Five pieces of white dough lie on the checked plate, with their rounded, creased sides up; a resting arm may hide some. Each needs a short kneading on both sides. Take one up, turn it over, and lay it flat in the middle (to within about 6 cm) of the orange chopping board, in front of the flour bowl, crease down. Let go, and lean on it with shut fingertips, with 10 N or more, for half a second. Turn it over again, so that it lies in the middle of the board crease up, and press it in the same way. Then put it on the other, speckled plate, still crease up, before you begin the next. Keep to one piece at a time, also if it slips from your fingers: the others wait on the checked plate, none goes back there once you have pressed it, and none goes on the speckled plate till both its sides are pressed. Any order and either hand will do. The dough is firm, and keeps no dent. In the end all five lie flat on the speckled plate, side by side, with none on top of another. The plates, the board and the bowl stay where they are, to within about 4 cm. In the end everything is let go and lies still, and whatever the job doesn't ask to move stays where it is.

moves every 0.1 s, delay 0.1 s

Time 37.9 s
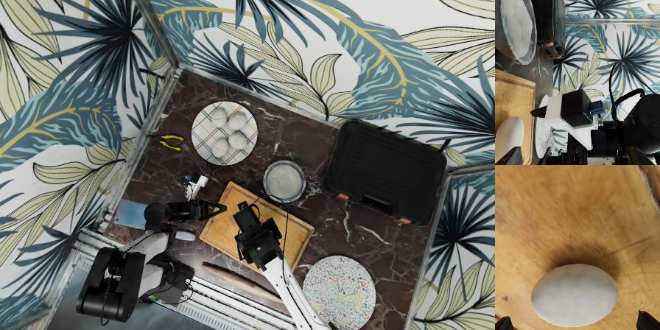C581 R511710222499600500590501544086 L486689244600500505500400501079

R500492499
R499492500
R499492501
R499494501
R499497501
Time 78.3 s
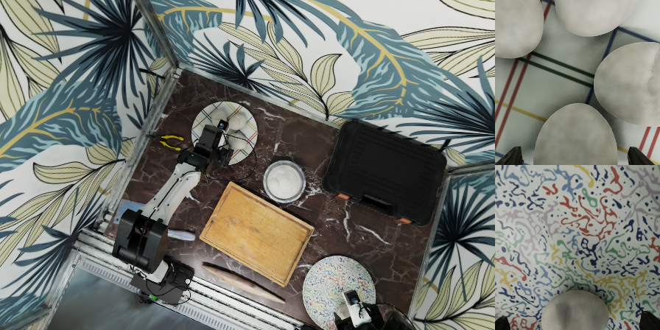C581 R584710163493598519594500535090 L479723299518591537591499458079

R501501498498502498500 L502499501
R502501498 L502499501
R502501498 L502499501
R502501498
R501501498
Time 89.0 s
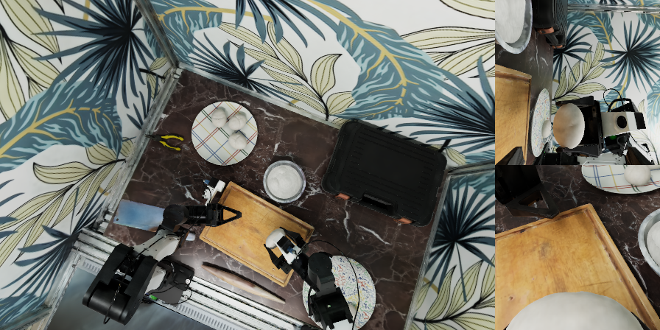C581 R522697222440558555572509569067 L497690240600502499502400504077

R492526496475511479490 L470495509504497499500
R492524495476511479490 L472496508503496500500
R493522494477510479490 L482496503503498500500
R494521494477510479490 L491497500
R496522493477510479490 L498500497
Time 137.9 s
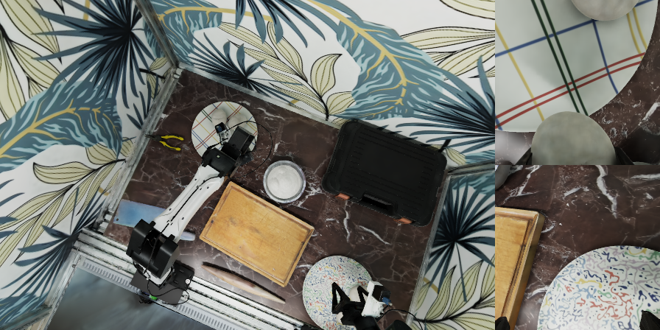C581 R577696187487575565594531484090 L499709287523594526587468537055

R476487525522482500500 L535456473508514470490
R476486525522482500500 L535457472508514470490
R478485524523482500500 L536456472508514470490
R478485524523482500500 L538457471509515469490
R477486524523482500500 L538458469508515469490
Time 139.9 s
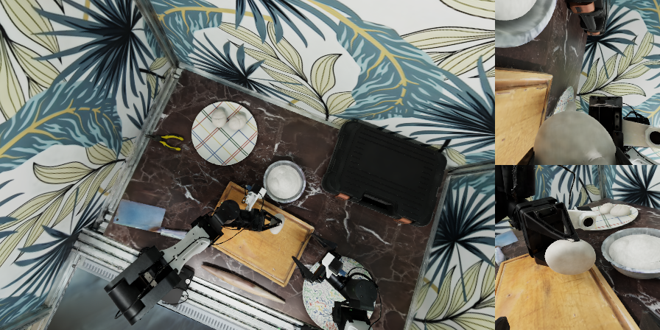C581 R545694216428513568569515571090 L529701231596523486524403508053

R487480505520490500500 L514455478508509474490
R484485506515493500500 L509462483507507479490
R480488508511495500500 L504467488506506484490
R478489511509497500500 L501469493506504487490
R482491514506500500500 L501471494506503489490
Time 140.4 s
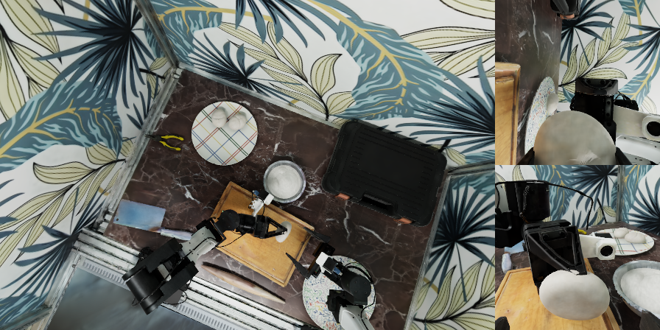C581 R538690220420502560560504580090 L533696226598508481510401505053

R487495514504502500500 L501474495505503490490
R491497512503503500500 L501476495505503491490
R493500511502504500500 L501478495504503492490
R495501509501503500500 L501482496504502493490
R495500508501503500500 L501485498503501495490
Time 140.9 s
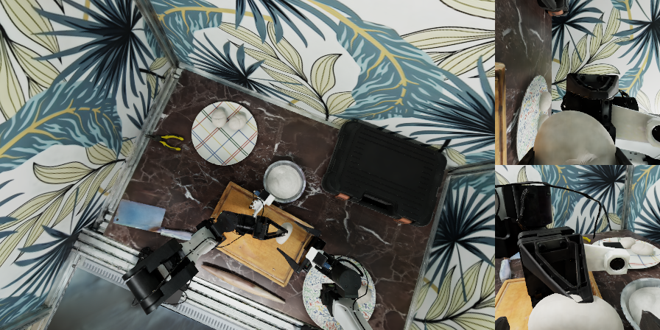C581 R532688224419500559559501581090 L533692225598504479504400503053

R496500508501503500500 L501489499503500496490
R496502508 L500492501
R496503507 L500495501
R499503505 L500498501
R501502504 L501500502
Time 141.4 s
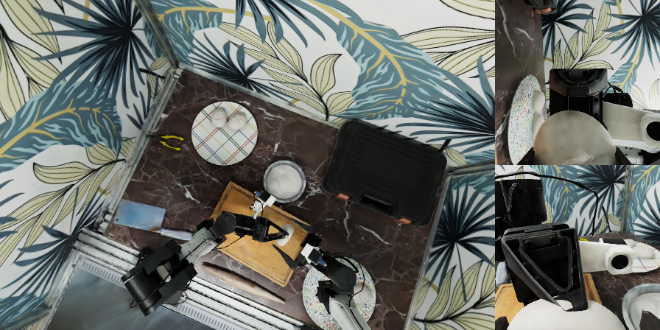C581 R529688226420500560560500580090 L533689224598500478500400500053

R502502503 L501501502
R502502502 L501502502
R502502502 L501502502
R502502501 L501502502
R502501501 L501502502
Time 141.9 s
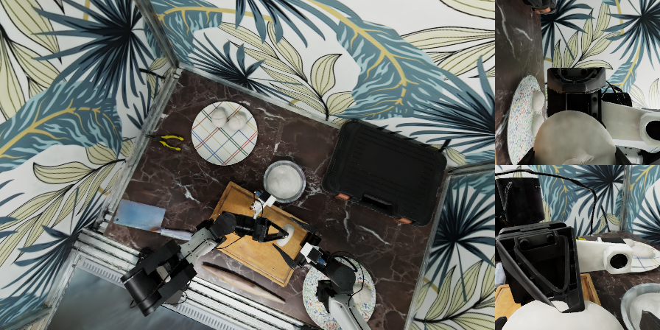C581 R529689227420501560560501580090 L533689224598500478500400500053

L501502501
L501501501
hold
hold
hold
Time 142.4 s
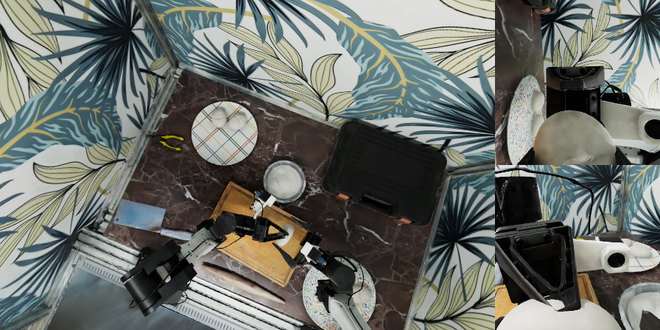C581 R530688227421500561561500579090 L533689224598500478500400500053

L500502500
L500502500
R500502499
R500502499500500500493
R500502499500500500493
R500502499500500500486
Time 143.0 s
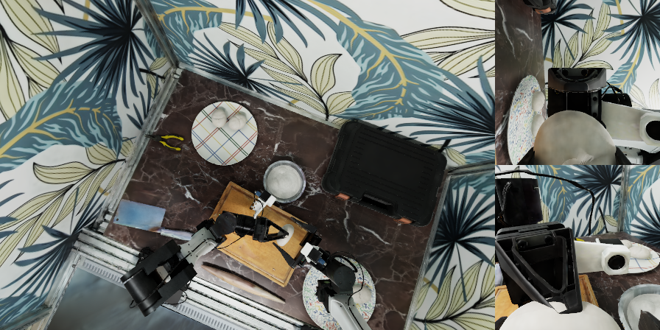C581 R530688227421500561561500579087 L533689224598500478500400500053

R500501499500500500486
R500500500500500500486
R500500500500500500486
R501500500500500500486 L499501498
R501500500500500500486 L499501498
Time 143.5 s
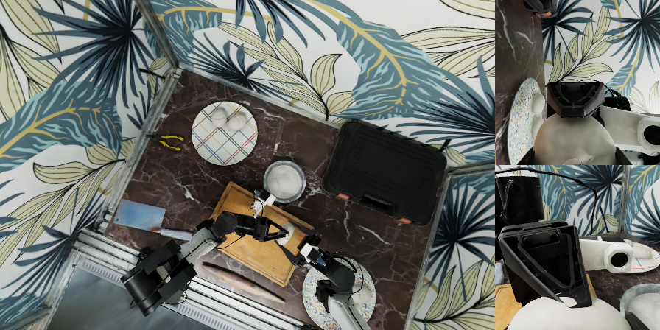C581 R529689227421500561561500579066 L533689225598500480500400500053

R500500500500500500486 L499501498
R500500500499500500493 L499501498
R500500500499500500493 L499501498
R500500500500500500493 L499501498
L499501498
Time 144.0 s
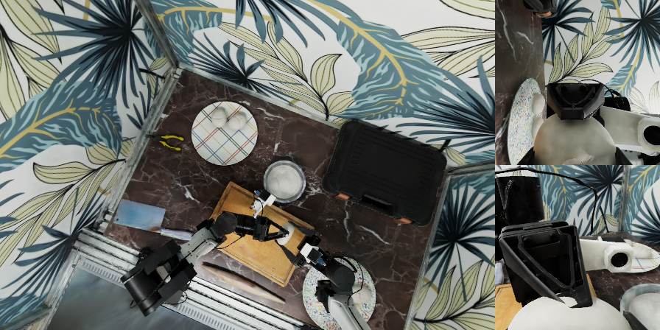C581 R529689227421500561561500579065 L533689225598500480500400500053

L499501498
L499501498
L499501498500501501528
L499501498500501501528
L486501502500501501519
L473502508
R505499497494502495490 L461501512499496501500
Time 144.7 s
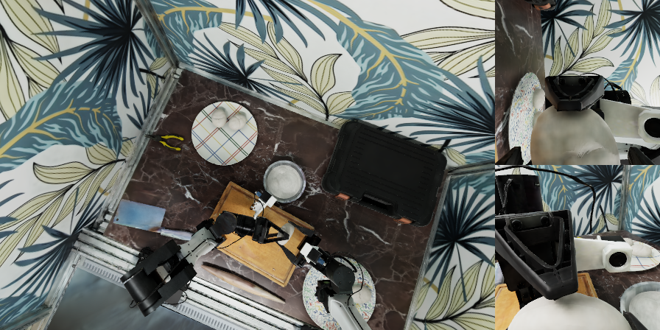C581 R529689227421500561561500579065 L531689224597501476501400500079

R510499494488504489490 L457498516500493500500
R510501489483505485490 L459495515501492499500
R507505485482506483490 L461495515501492499500
R498520488478506482490 L462497516500492499500
R491527492475506481490 L462498517500492499500
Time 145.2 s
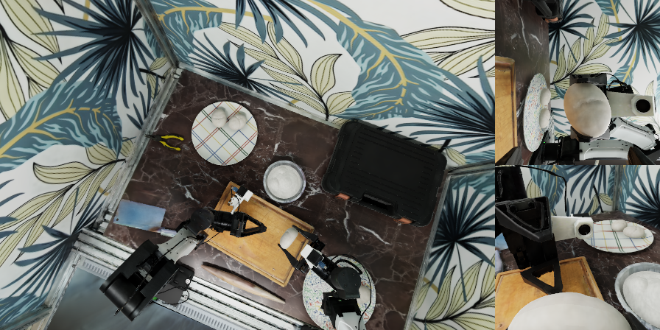C581 R532689223427522565567505574065 L513690230599501485501400501079

R483525495476505480490 L463498518500492500500
R482518497478506480490 L463498517500492500500
R484513499479507480490 L465497516500493500500
R485511500480508481490 L466501516499493500500
R486513500479508481490 L467501515498493500500
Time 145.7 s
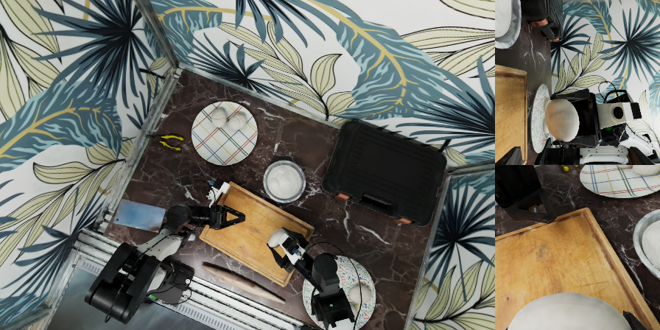C581 R524697222438553557572509569065 L500689238600500494500400499079

R487519499478508481490 L468501514498493500500
R488521498476509481490 L470501512497493501500
R488519497477509481490 L473500511497493501500
R489517497477509482490 L482500506497495500500
R489516495478508482490 L491503503496496500500
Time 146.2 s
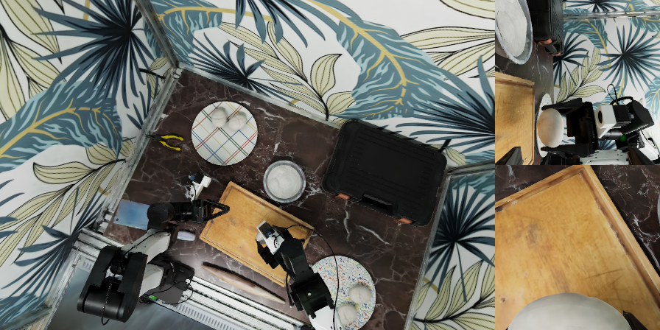C581 R516704224458580543579509561065 L488688243600500502500400497079

R491518494477508482490 L497505501495498500500
R492519492477508481490 L498505502494497501500
R496520490477508482490 L498505504494497501500
R499518487479507483490 L498505504494496501500
R503514486482506486490 L498503504495496500500
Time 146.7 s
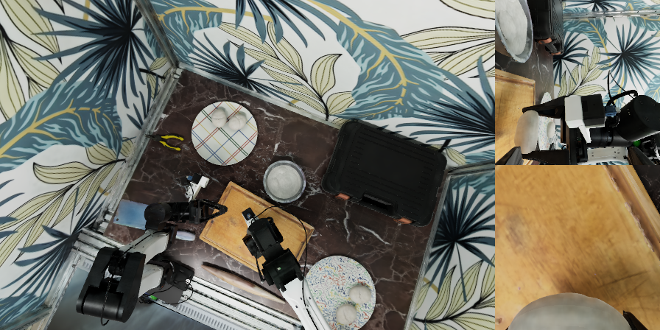C581 R510713225481596521585506552065 L487688243600500502500400498079

R505510486485505488490 L499502504497497500500
R505507487487504490490 L499501504498497500500
R504505489489503491490 L499500503
R502506490490503492490 L500500502
R502506490490502492490
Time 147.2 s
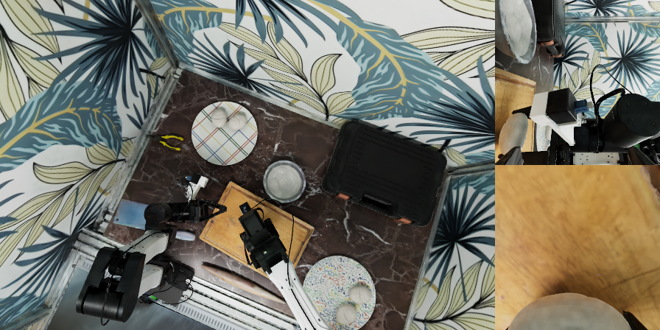C581 R511718224492599510588503547065 L486689243600500504500400500079

R502505490490502493490
R502502490492501495490
R502500490494500496490
R502499490495500497490
R501499491496500497490
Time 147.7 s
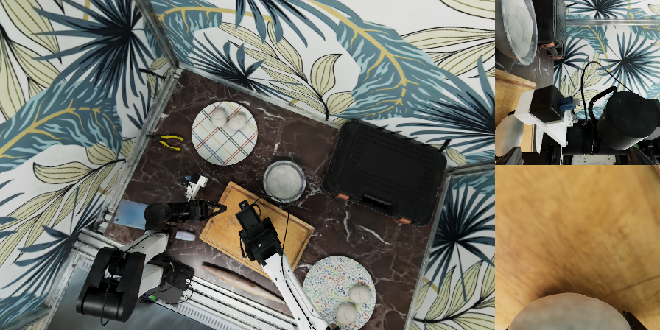C581 R511720224497600504589501545065 L486689244600501505501400501079

R501499492496500497490
R500499492496500498490
R500499493497499498490
R500499494
R500500496
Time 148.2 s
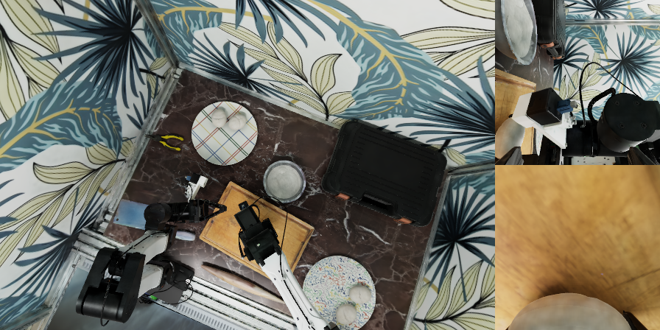C581 R511719222499600501589501545065 L486689244600501505500400501079

hold
hold
hold
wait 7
R500500501500500501522
R500500502500500500522
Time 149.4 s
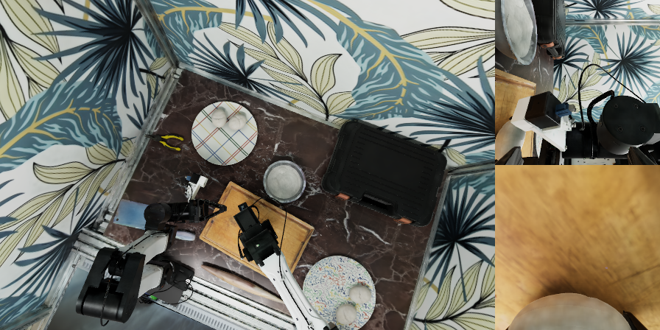C581 R511719221499600500589501545070 L486689244600501505500400501079

R500500501500500500516
hold
hold
hold
R501492500
R501483500
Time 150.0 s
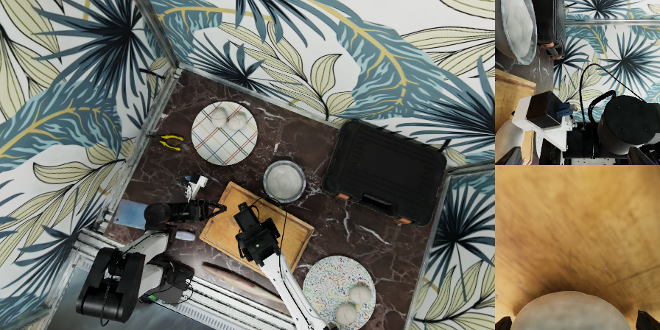C581 R511719222499600500589501545085 L486689244600501505500400501079

R501471498
R503463495
R505473492497500499500
R505484490497500498500
R506494489496500498500
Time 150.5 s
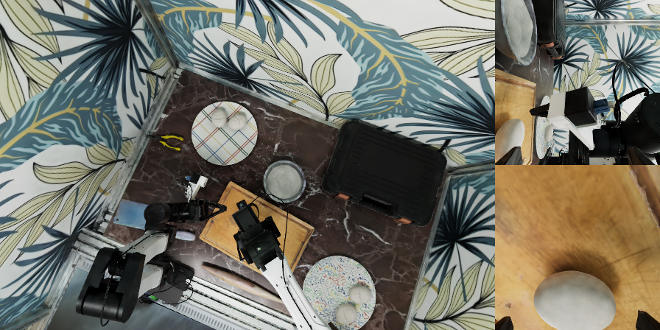C581 R510710224498600502589501545085 L486689244600501505500400501079

R504495492
R503495494
R502495496
R501496497
R500496498
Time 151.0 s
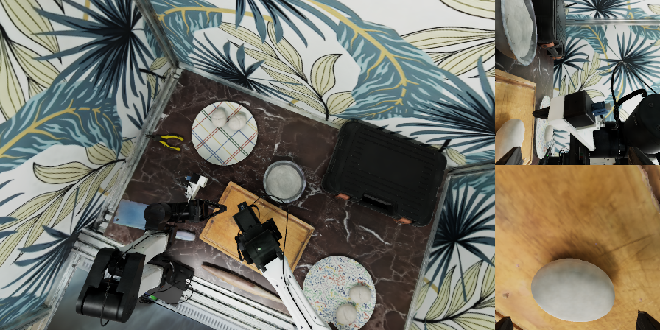C581 R511709222500600499589501545085 L486689244600501505500400501079

R500496499
R500496500
R500496500
R500496500
R500496500
R500496501
R500496501
R500497500
R500498500
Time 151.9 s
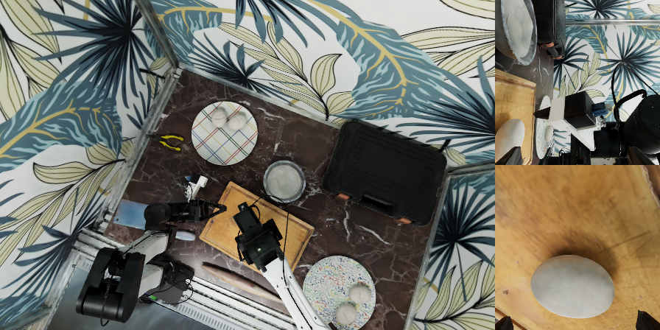C581 R512709221500600499589501545085 L486689244600501505500400501079

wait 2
R500502500
R500502500
R500502500
R500502500
R500502500
R500502500
R500504500500500500493
R499505500500500500493
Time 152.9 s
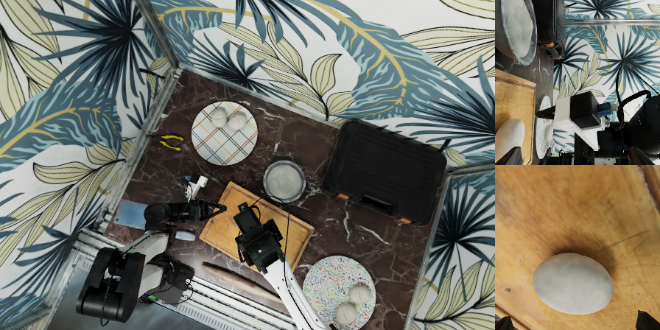C581 R511708221499600500589501545084 L486689244600501505500400501079

R499507500500500500486
R499507500500500500486
R499508500500500500486
R499508501500500500486
R499514501500500500486
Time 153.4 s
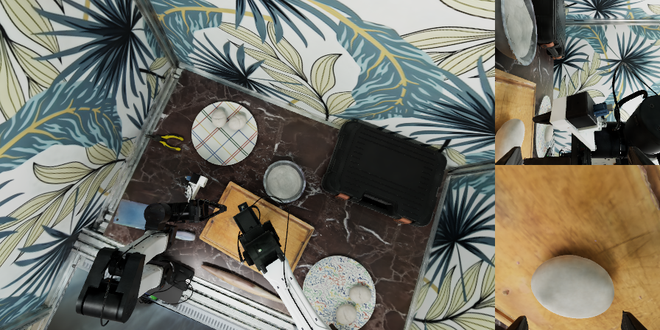C581 R512709221499600500589501545062 L486689244600501505500400501079

R499520501500500500486
R502531496497500497486
R504537492494500496486
R506542489491500494486
R509550485488500492486
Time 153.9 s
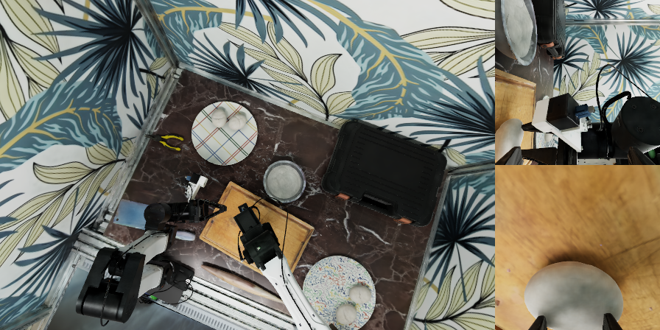C581 R511714220499600498589501545036 L486689244600501505500400501079

R513554483487501491486
R515559481485501489486
R516559481485501489486
R515559481485500489489
R516559481485500489491
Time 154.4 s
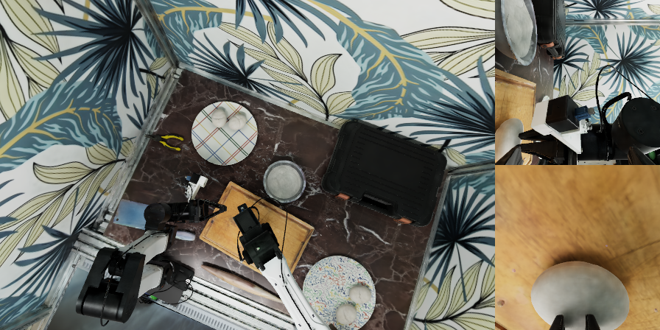C581 R511714220499600498589502545010 L486689244600501505500400501079

R516559481486500489494
R516559481486500489500
R516559481485500489500
R512544488490500492500
R508530495494500494500
R504515500498500497500
R501500506502500499500
R501490506
R502479505
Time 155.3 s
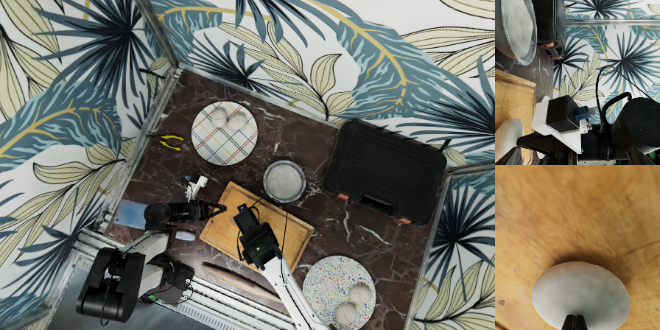C581 R511713220498600498589502545000 L486689244600501505500400501079

R502482504
R503491501
R505500497
R504502498
R503502500
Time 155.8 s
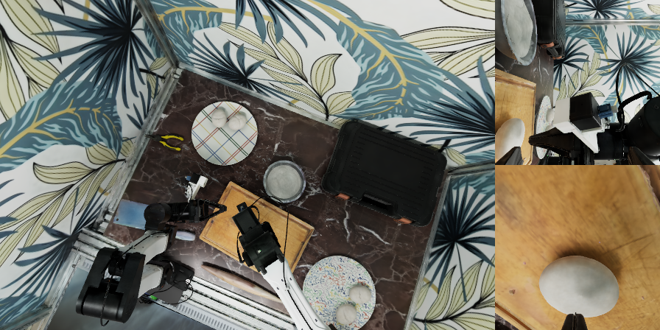C581 R511708221498600500589502545000 L486689244600501505500400501079

R502502501
R502502501
R501502501
R501503501
R500503501
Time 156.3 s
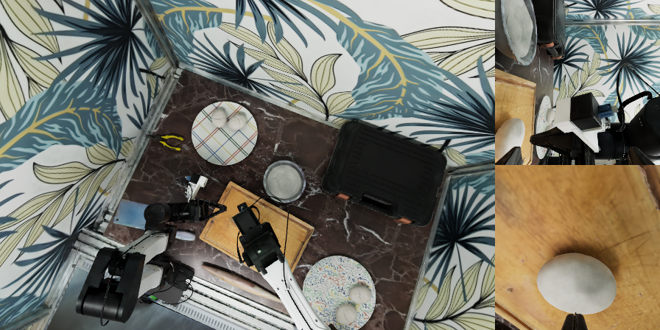C581 R511707221499600500589501545000 L486689244600501505500400501079

R500503501
R500503500
R500504500
R500504499
R500503499
hold
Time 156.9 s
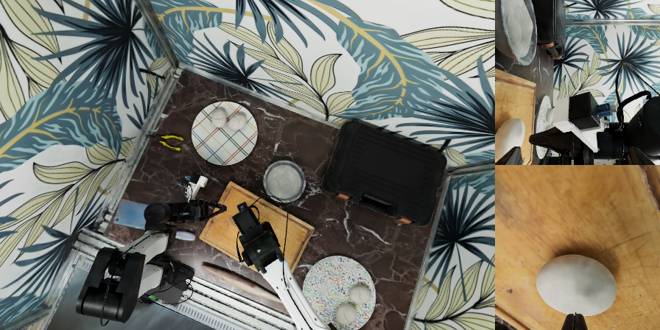C581 R511708221499600500589501545000 L486689244600501505500400501079

R501503500500500500540
R501505501500500500540
R501508501500500500540
R501510501500500500540
R501512500500500500540
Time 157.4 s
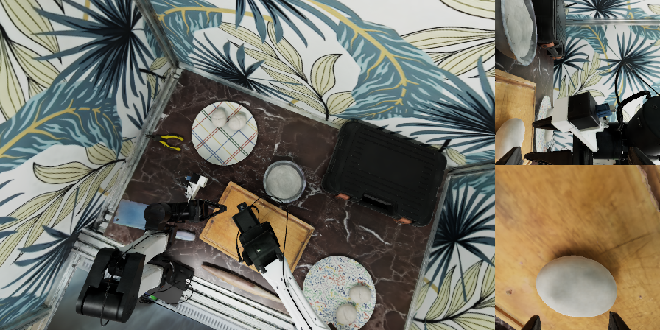C581 R511709222499600500589501545065 L486689244600501505500400501079

R501513500500500500524
R500516500500500500508
R500517501
R499518501
R499517502
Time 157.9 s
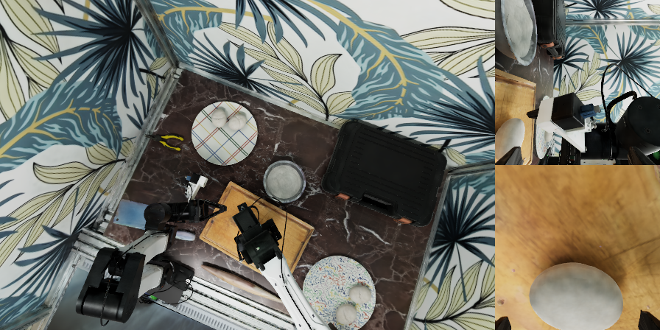C581 R511713221500600499589501545088 L486689244600501505500400501079

R499515502
R499514502
R500514501
R500514501
R501512500
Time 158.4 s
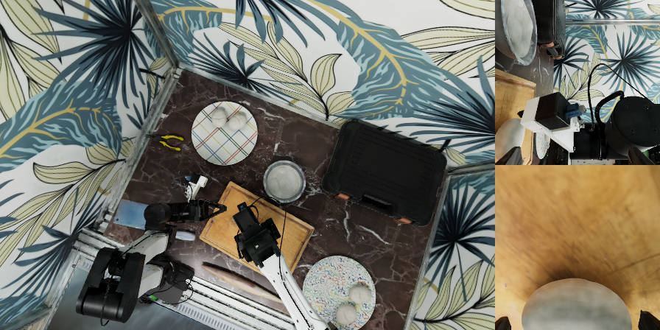C581 R511717221500600499589501545088 L486689244600501505500400501079

R500509500
R501507500
R501505500
R501505499
R501505499
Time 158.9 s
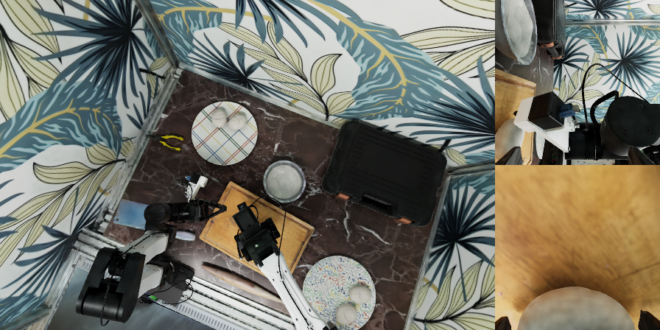C581 R511718221499600500589501545088 L486689244600501505500400501079

R501504499
R501502500
hold
hold
hold
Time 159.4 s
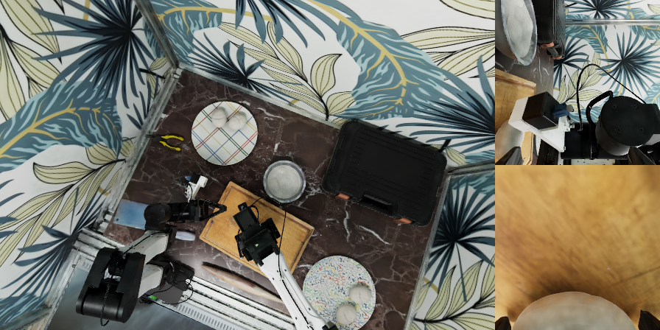C581 R511720221500600499589501545088 L486689244600501505500400501079

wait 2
R500499500500500500493 L500500501500500500507
R500499500500500501493 L500500500500500500507
R500499500500500500486
R499499500500500500486
R499498500501500501486
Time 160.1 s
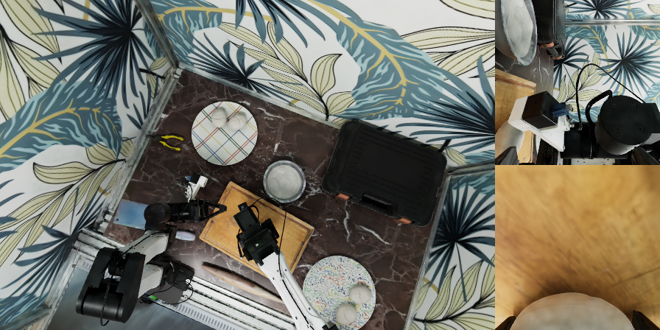C581 R511720221500600499589501545072 L486689244600501505500400501085

R499498500501500501486
R499499500500500501486
R499497500500500500486
R499497500500500500486
R500497500501500500493
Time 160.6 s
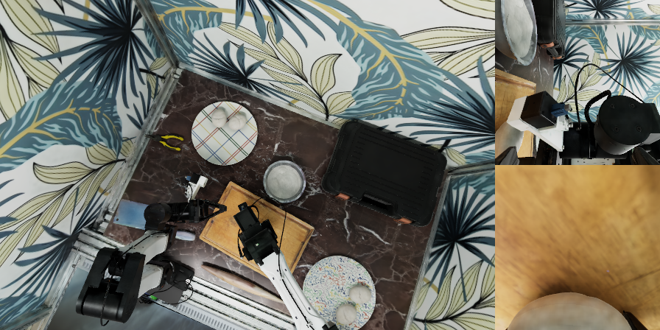C581 R511720221500600499589501545065 L486689244600501505500400501085

R500497501501500500493
R500497500500500500493
R500497500
R499498500
R499497500
R499483501507498506490
R499469502513496511490
R500464503519494516490
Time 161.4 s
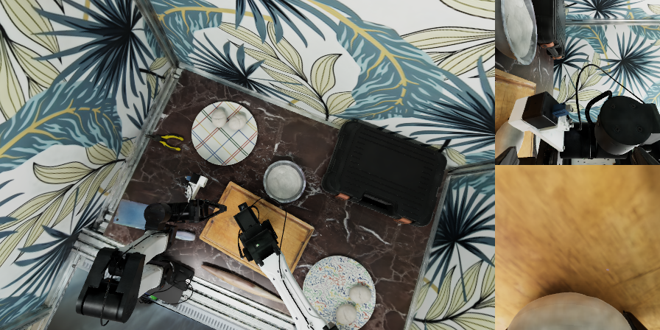C581 R512720220499600500589501545065 L486689244600501505500400501085

R497463510523493520490
R495469516525493522490
R493475518526492522490
R493478519526491523490
R492475520527491523490
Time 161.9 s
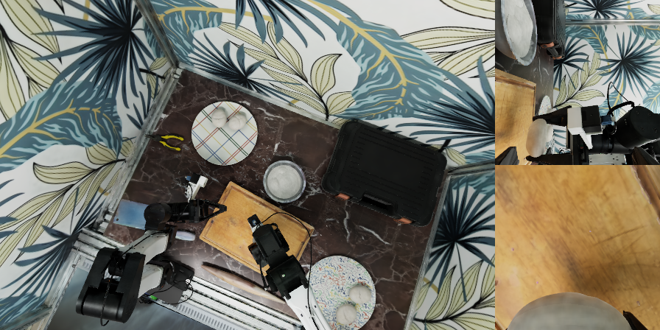C581 R516710218481596520585506552065 L486689244600501505500400501085

R493471522529491524490
R493468523530490525490
R494467523531490525490
R495466523531489525490
R495464522532489525490
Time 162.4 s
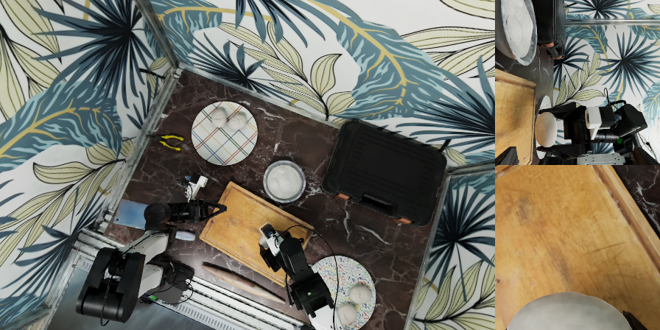C581 R521707220457580542579512560065 L486689244600501505500400501085

R496462520533489525490
R497460519533488524490 L511500495500504500500
R497458517534488524490 L523500489500508500500
R498455516535487524490 L532500485500510500500
R499455513536487524490 L535500487500510500500
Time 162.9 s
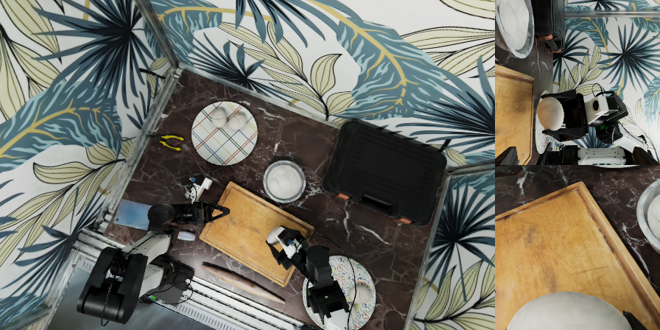C581 R525704223439558555573514567065 L490689240600500499500400500085

R500454512536487523490 L534502490499509500500
R500458509535487523490 L535503491498508501500
R499462505530488520490 L535503491498508501500
R498463501527489517490 L535502490499508501500
R497462499526490514490 L535504490498508501500
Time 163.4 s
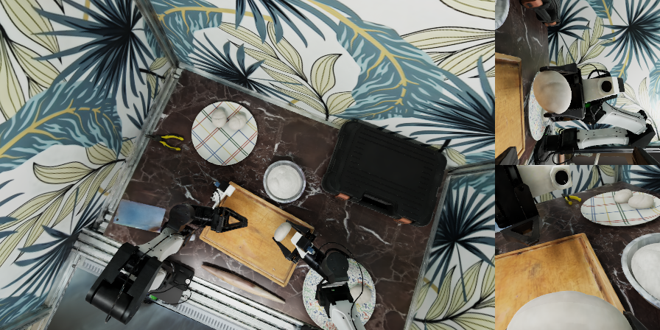C581 R529698227425525562565510575065 L504688233598500482500400499085

R499466498524491513490 L536505490498509501500
R499474496518493510490 L533504493498505501500
R498480494513495506490 L529504497
R497482493511496504490 L526503499
R497486494509497503490 L526504501498498501500
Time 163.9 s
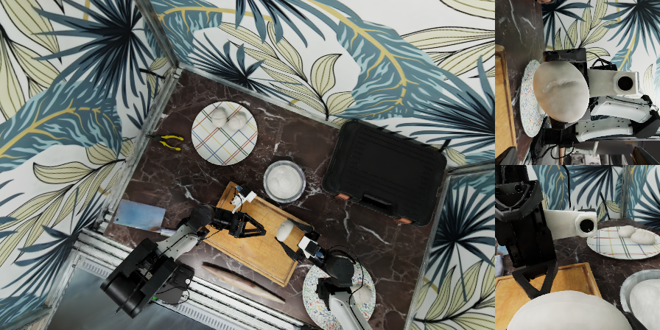C581 R529691228420506560560504580065 L518688226596500471499400499085

R498490494507497502490 L527504501498498501500
R498493494505497502490 L526504501498497501500
R498495496504498501490 L524504501498497501500
R499496498504499501490 L521504502498497501500
R500496499503500500490 L518505504498497501500
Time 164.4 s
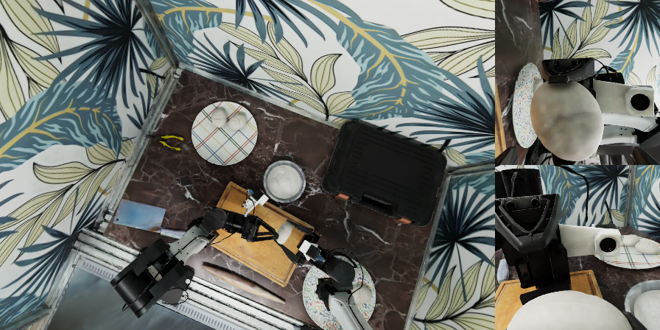C581 R529690227418502558558502582065 L526688224596500471499400499085

R500497500 L515505504498498501500
R500498500 L514505503
L513504502
L513504501
L512504502
